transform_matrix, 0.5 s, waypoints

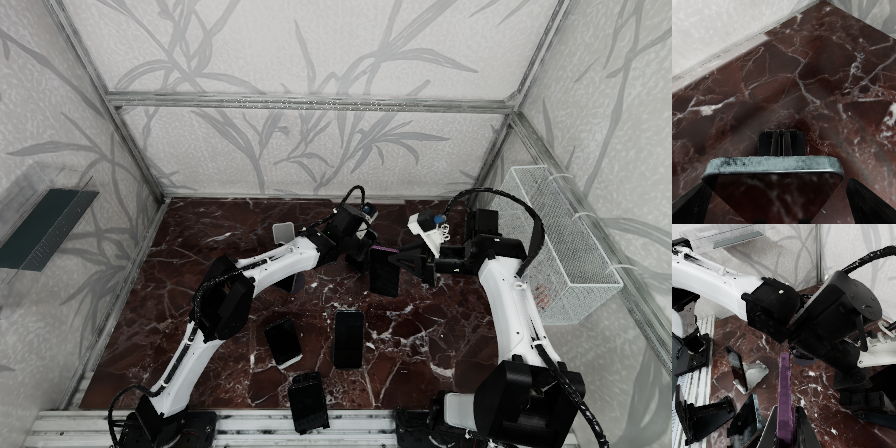R 284 -191 300, 28 91 -31, 92 -35 -19, 11. L 464 -147 124, 59 -49 -64, -65 -76 -1, 95. Camera -116 -47 886, 64 -2 -77, 0 -100 2
right matrix: 0.283 0.918 0.279 0.284 0.233 -0.348 0.908 -0.191 0.930 -0.192 -0.312 0.300; gripper: 0.011
left matrix: 0.482 -0.649 0.589 0.464 -0.420 -0.761 -0.495 -0.147 0.769 -0.009 -0.639 0.124; gripper: 0.095

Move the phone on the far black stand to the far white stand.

right matrix: 0.287 0.919 0.269 0.284 0.232 -0.339 0.912 -0.191 0.929 -0.199 -0.310 0.299; gripper: 0.000
left matrix: 0.476 -0.648 0.594 0.472 -0.409 -0.762 -0.503 -0.154 0.778 -0.004 -0.628 0.130
